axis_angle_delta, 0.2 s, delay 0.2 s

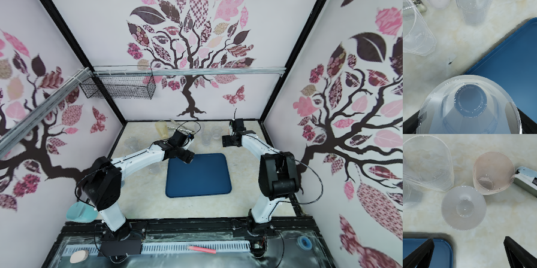R 448 -260 111, 53 2 -85, 7 -100 2, 89. L 369 22 105, 42 -31 -85, -61 -80 -1, 83. Camera -61 -59 800, 64 -1 -77, -2 -100 0

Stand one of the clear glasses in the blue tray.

right position: 0.9 0.4 0.8; rotation: 0.39 -0.56 0.73 2.7; gripper: 9.0
left position: -0.2 -0.9 0.3; rotation: -0.74 -0.48 -0.48 2.1; gripper: 5.9
